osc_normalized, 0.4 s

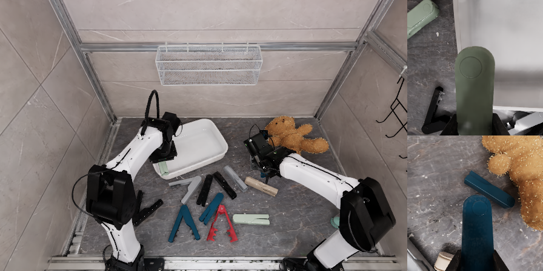R 370 -176 145, 60 -24 -77, -14 -97 19, 30. L 366 241 156, 18 22 -96, 35 -93 -14, 30. Camera -111 65 879, 64 0 -77, 0 -100 -1

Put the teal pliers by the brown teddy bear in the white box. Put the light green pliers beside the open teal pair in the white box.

[0.431, 0.558, -0.008, -0.131, -0.007, 0.447, 0.68, 0.336, 0.035, -0.508, 0.038, 0.028, 0.050, 0.70]
